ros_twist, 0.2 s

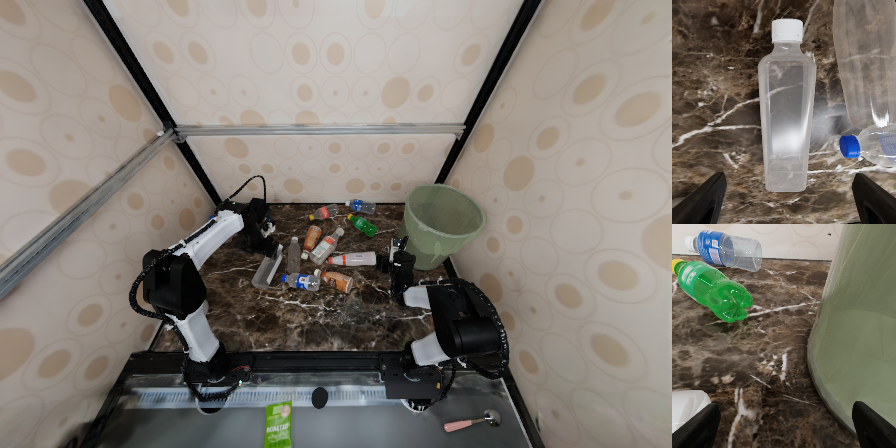R 382 -303 70, 88 -12 -47, -9 -99 9, 95. L 355 216 124, 2 -1 -100, -27 -96 1, 89. Camera -59 -59 799, 64 -1 -77, -1 -100 1

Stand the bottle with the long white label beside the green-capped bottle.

right_twist: {linear: {x: 0.000, y: 0.000, z: 0.000}, angular: {x: 0.00, y: 0.00, z: 0.00}}
right_gripper: {position: 0.095}
left_twist: {linear: {x: 0.013, y: -0.008, z: -0.140}, angular: {x: 0.01, y: 0.00, z: 0.08}}
left_gripper: {position: 0.089}
